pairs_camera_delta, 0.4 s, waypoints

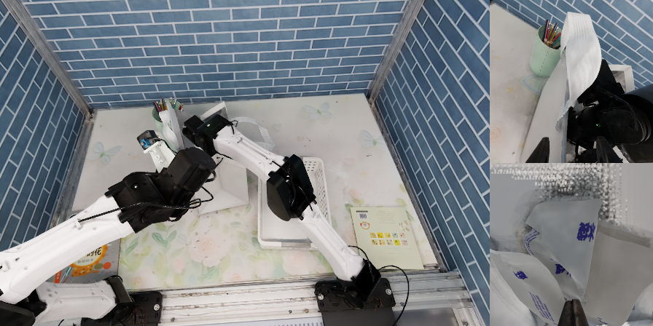R -96 46 932, -7 52 85, 100 1 7, 0. L -148 -11 694, -10 -45 89, 82 -54 -18, 41. Camera 860, -1 -55 -83

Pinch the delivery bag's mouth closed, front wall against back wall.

R: position x=+0 y=+0 z=+0 rotation rx=+0.1 ry=-0.1 rz=-0.1 | L: position x=-5 y=+4 z=+6 rotation rx=-0.1 ry=-2.3 rz=+0.2 grip=-41
